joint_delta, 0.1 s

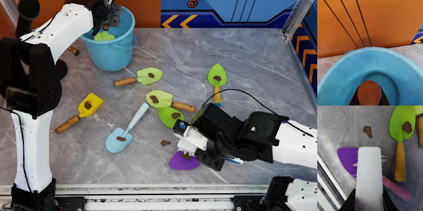R joints 57 63 39 -46 6 -8, 143 -120 93, 29 23 -93, 87 -46 16, 32. L joints -17 127 115 -29 -17 1, 597 174 202, 79 8 -61, -6 -98 -21, 22. Camera -116 4 720, 55 -1 -84, -1 -100 0

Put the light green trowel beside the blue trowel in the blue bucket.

R500500500500500500468 L522556502527551399478
